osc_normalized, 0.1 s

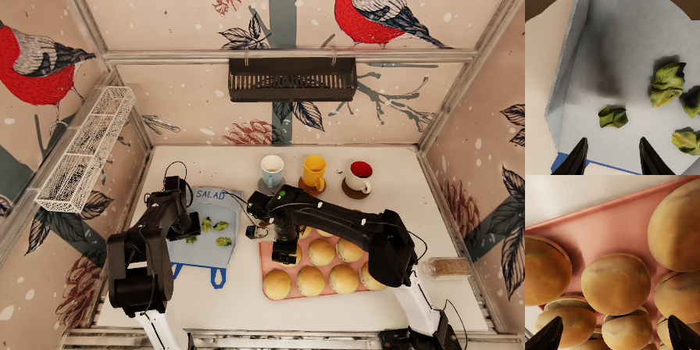R 274 5 88, 0 -12 -99, 96 -27 4, 92. L 365 315 50, 10 0 -100, 14 -99 1, 49. Camera -74 108 897, 61 -5 -79, -10 -99 -1

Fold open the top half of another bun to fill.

[0.001, -0.002, 0.000, 0.000, 0.000, 0.000, -1.00, 0.000, 0.000, 0.000, 0.000, 0.000, 0.000, -0.05]
